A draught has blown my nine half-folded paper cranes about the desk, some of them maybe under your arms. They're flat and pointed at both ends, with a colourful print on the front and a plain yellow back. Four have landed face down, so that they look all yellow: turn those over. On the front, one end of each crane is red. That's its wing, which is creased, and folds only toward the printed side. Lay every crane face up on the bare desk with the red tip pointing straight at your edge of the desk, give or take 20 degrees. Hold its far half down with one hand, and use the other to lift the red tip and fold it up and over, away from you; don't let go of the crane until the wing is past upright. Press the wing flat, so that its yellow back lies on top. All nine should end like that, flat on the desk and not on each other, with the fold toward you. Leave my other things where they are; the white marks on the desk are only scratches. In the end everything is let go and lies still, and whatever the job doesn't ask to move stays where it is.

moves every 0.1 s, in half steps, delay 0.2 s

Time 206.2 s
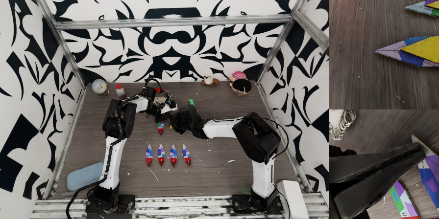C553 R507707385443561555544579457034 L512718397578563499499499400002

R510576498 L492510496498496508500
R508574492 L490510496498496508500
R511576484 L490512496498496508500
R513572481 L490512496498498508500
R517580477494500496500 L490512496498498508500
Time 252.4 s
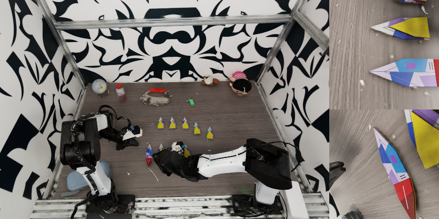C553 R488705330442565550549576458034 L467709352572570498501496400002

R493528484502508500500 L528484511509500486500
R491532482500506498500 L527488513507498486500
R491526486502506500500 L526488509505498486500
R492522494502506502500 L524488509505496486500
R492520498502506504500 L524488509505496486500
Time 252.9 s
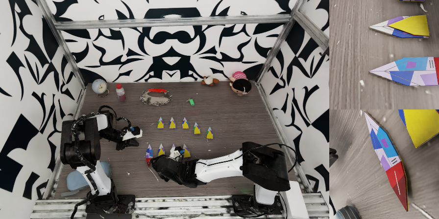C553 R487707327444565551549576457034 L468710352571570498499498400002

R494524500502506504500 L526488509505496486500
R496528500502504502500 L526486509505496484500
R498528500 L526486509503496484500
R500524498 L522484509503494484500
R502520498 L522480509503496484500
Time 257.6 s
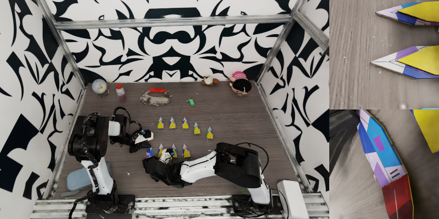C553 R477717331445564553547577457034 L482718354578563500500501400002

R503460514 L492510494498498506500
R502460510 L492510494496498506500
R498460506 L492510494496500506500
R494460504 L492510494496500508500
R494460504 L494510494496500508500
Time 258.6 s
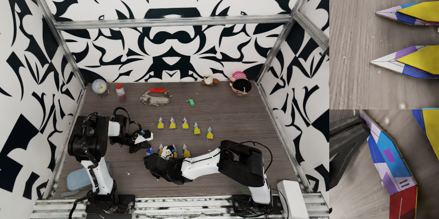C553 R478713333445564553548576457034 L482718354578563501500501400002

R502506498 L492510496496498508500
R502506500 L492510494496500508500
R502506500 L494510494496500508500
R502506500 L494510494496498508500
R502506500 L492510496496498508500
R502506500 L492510496496498508500
R502506500 L494510494496498508500
R502506500 L494510494496500508500
R502506500 L492510496496500508500
R502506500 L492510496496498508500
R502506500 L494510496496498508500
R502506500 L494510496496500508500
R502506500 L492510494496498508500
R502506498 L492510496496498508500
R502506498 L494510494496498508500
R502506498 L494510496496498508500
R502504500 L494510496496500508500
R504502508 L492510496496500508500
R503498516 L492510496496498508500
R503498528 L492510496496498508500
R500498536 L494510496496500508500
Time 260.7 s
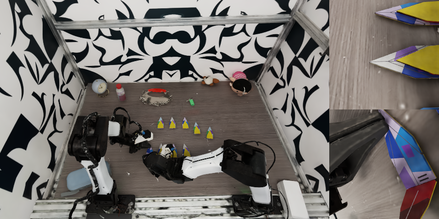C553 R478711334444564553547577457034 L482718354578563501500501400002

R498504538 L494510494496500508500
R494508538 L492510494496498508500
R493518532 L492510496496498508500
R491522528 L492510496496498508500
R493530518500498506500 L492510494496498508500
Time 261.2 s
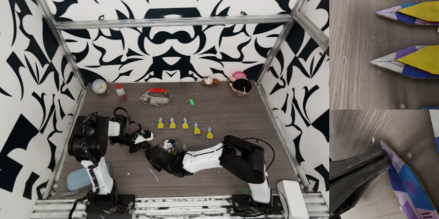C553 R480713341446565553548576456034 L482718354578563501500501400002

R496538508502498506500 L492510494496500508500
R504550498 L494510496496500508500
R517566489 L494510496496498508500
R523570487496496494500 L492510496496498508500
R527576483493496488500 L492510496496498508500
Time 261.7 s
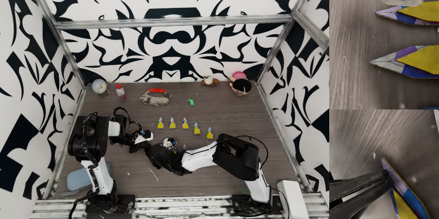C553 R478716345442559555542580458034 L482718354578563501500501400002

R531580483491498484500 L500494504496500508500
R535584480489498479500 L505478512496498508500
R535580480489496477500 L501448514496498508500
R535574482487496475500 L497420518
R535574482487496473500 L499414518
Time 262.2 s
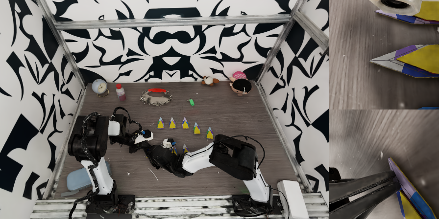C553 R477716345438555557538584460034 L482718354577564499500499400002

R525546485487496473500 L493414526506492498500
R517518489487498473500 L485428525504484498500
R514510491487498475500 L483442525502482496500
R519474487489498477500 L466428542506470498500
R523438483491498484500 L453416554506460500500
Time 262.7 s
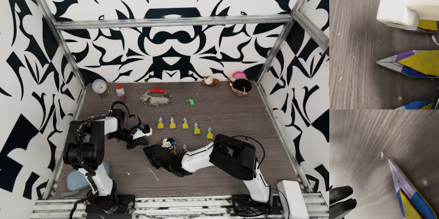C553 R477716345440557556540582460034 L479710355574568500504496400002

R543426490493500488500 L441406563508452500500
R552416500498502496500 L439404567510450502500
R542438504 L460426550508464500500
R564472505498504494500 L466436544506466500540
R576494504498506490500 L466440544506468498540
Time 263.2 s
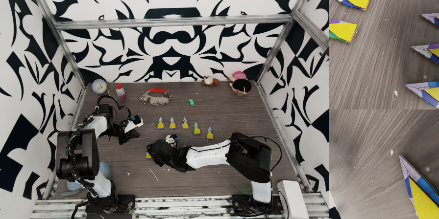C553 R484704345445563555546578457034 L467700362568571520532497405002

R590496506498506490500 L458434550508464500540
R590478510500506492500 L457432554512466501540
R583464514502506496500 L459434554514468501540
R582462510502506496500 L462438550514470501521
R584468508502506494500 L468444549516474503505
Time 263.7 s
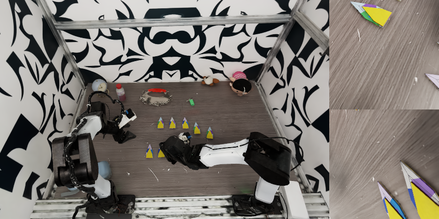C553 R499705347452567556549574453034 L460697365562573528548493413077

R588474508500506492500 L476444549518478503500
R588478506500504492500 L480442547520482501500
R590480506500504492500 L486444543522488501500
R590480504498504492500 L490444542522492501500
R586482504498504490500 L494444538524496499500
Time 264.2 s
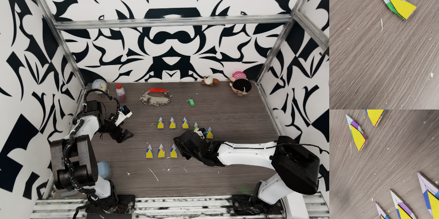C553 R516699351458568560548573451034 L455697367556576534560491421090

R586484504498504490540 L496444538524498499500
R588488502498502490540 L498444536524498499500
R588492500498502490537 L498444536524498499500
R588492500498502490517 L501450532520500499500
R586492500498502490509 L503466522514500499500
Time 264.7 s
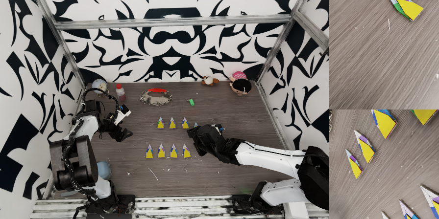C553 R534695354465569564547572449077 L453695369554575537562493422090

R584492500496502490500 L506486510506502496500
R584494500496500490500 L506498500
R582496498496500490500 L506500496
R580500496496500490500 L504500496
R580500496496498490500 L504502496
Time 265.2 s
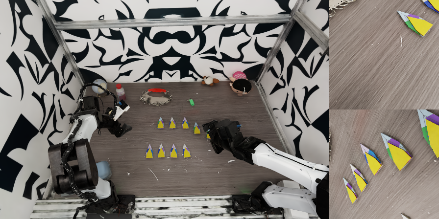C553 R555692358474570567547570446090 L453690373554572543563500422090

R580500498496498490500 L502502498
R576500498496498492500 L500504498
R544502492496494494500 L500504498
R532504491496492494500 L500504498
R528504493498492496500 L500504498
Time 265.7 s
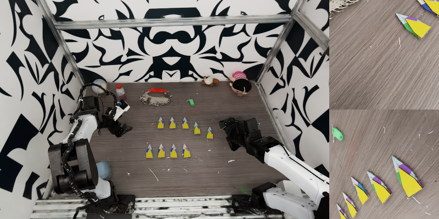C553 R571690360481571568547567443090 L453689373555572543562499422090

R534500496498496498500 L500504498
R532498497 L500504498
R522498495500496498500 L500504498
R510498496 L500504498
R508496496 L500504498
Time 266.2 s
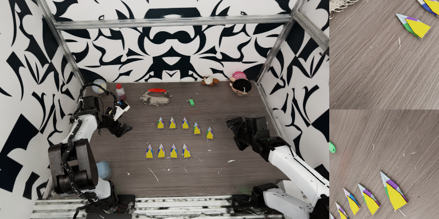C553 R580691360484573567548565441090 L453689373555572543562499422090

R508496496 L500504498
R512496499 L500504498
R512494499502498500500 L500504498
R510494498
R504494498
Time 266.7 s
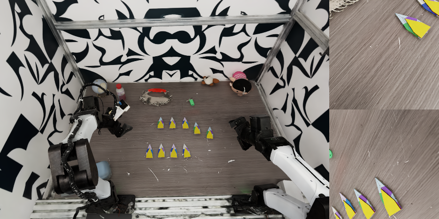C553 R583691361485573567549564441090 L454689373555572543562499422090

R500494498
R496494496
R494494496
R494494496
R496494498
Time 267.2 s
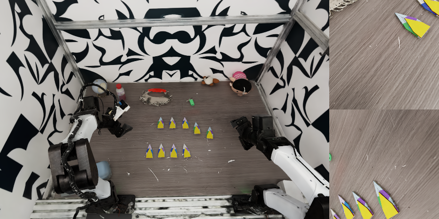C553 R585691361486573567549564441090 L454690373555572543562499422090

R496496498
hold
hold
hold
hold
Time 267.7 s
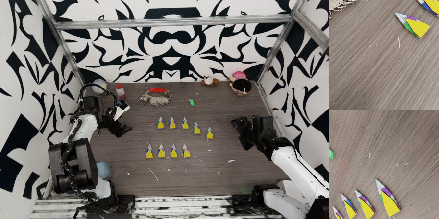C553 R584690361484572567549565442090 L454690373555572543562499422090

hold
hold
hold
hold
hold
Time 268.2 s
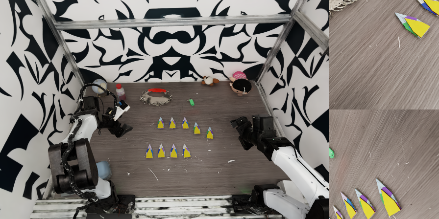C553 R584690361484572567549565442090 L454690373555572543562499422090

hold
hold
hold
hold
hold
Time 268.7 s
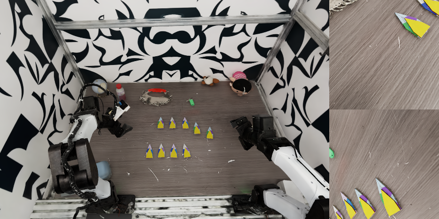C553 R584690361484572567549565442090 L454690373555572543562499422090

hold
hold
hold
hold
hold
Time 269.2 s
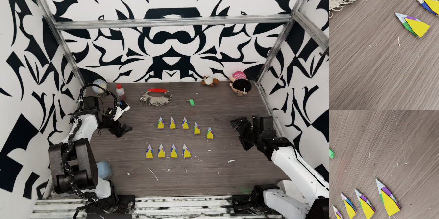C553 R584690361484572567549565442090 L454690373555572543562499422090

done
